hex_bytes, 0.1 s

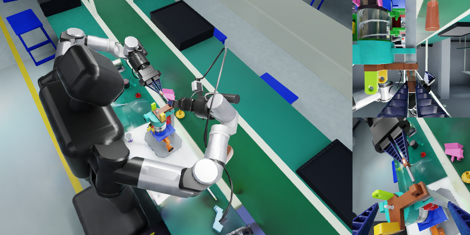R 8 864 623, -59 55 59, 79 56 25, 102. L -80 909 726, 56 38 -74, 79 2 61, 12. Camera 1228, 0 84 53, 100 0 0

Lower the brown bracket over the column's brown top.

8008008008008008000187F080381C800800800FFF
